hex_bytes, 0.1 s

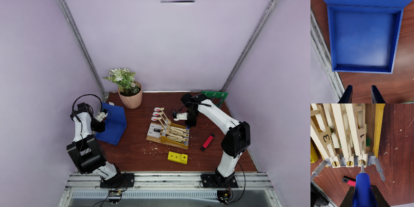R 216 731 423, 1 100 -1, 28 1 96, 23. L -369 742 401, 6 98 19, 95 0 -30, 24. Camera 884, -1 77 64, 100 1 0

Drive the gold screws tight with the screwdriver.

7FF7FC804800800800DD1800800800800800800B7D
